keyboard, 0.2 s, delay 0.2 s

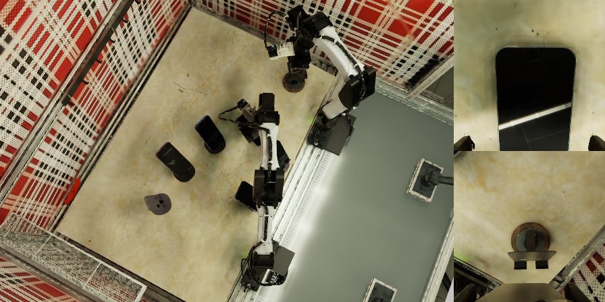R 243 1348 692, -18 98 -5, -11 3 99, 72. L 107 1515 492, -20 96 19, 76 3 66, 93. Camera 1563, 0 97 25, 100 0 0

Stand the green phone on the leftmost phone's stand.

R> d3 f14 s3 x41 L> a1 f10 s2
